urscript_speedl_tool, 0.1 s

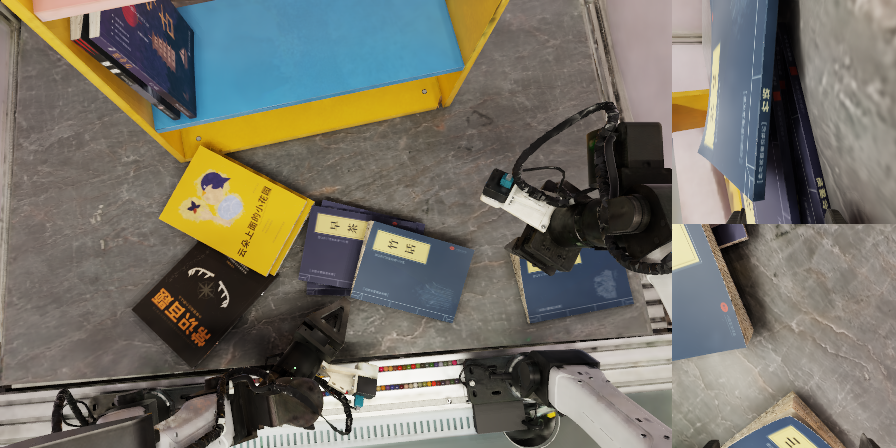R 273 621 108, -20 97 11, 50 0 87, 66. L 4 713 -11, 56 43 71, -24 90 -35, 38. Camera 756, 0 98 18, 100 0 0

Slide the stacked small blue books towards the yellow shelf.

speedl(in_tool([0.000, 0.000, 0.000, 0.00, 0.00, 0.00]), a=5) # right
rq_move(74) # right
speedl(in_tool([-0.007, -0.084, -0.091, -0.07, -0.02, -0.03]), a=5) # left
rq_move(149) # left
